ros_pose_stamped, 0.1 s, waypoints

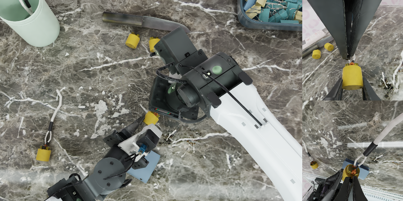R 312 -30 123, -10 35 -93, -28 -91 -32, 7. L 278 -1 90, 72 -56 -40, -68 -69 -24, 31. Camera 225 4 768, 16 -2 -99, -1 -100 2
right_pose: {position: {x: 0.3121, y: -0.0300, z: 0.1225}, orientation: {x: -0.974, y: 0.129, z: 0.072, w: 0.172}}
right_gripper: {position: 0.0075}
left_pose: {position: {x: 0.2783, y: -0.0009, z: 0.0903}, orientation: {x: 0.747, y: -0.376, z: 0.537, w: 0.107}}
left_gripper: {position: 0.0313}

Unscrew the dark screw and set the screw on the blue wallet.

right_pose: {position: {x: 0.3115, y: -0.0328, z: 0.1254}, orientation: {x: -0.974, y: 0.131, z: 0.073, w: 0.170}}
right_gripper: {position: 0.0012}
left_pose: {position: {x: 0.2792, y: -0.0013, z: 0.0907}, orientation: {x: 0.747, y: -0.376, z: 0.537, w: 0.107}}
left_gripper: {position: 0.0000}
